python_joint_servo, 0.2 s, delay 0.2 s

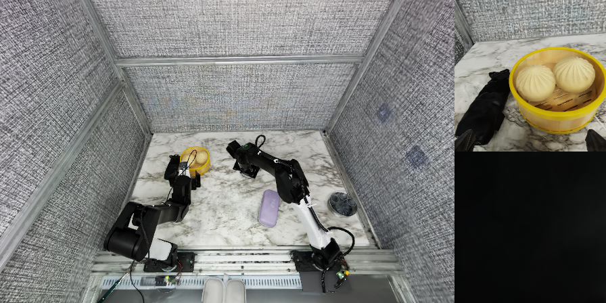R joints 36 141 119 -62 16 65, 428 -40 17, 25 -16 -96, -50 -87 1, 81. L joints -16 82 19 43 -24 0, 366 270 107, 94 15 -31, 11 -99 -13, 92. Camera -144 50 885, 64 2 -77, 0 -100 -2
right.servo_j([0.636, 2.455, 2.081, -1.081, 0.276, 1.142])
right.gripper.move(0.081)
left.servo_j([-0.271, 1.434, 0.331, 0.756, -0.416, -0.006])
left.gripper.move(0.092)

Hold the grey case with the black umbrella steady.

right.servo_j([0.654, 2.349, 1.981, -1.075, 0.278, 1.161])
right.gripper.move(0.070)
left.servo_j([-0.504, 1.307, 0.351, 0.451, -0.647, -0.185])
left.gripper.move(0.077)
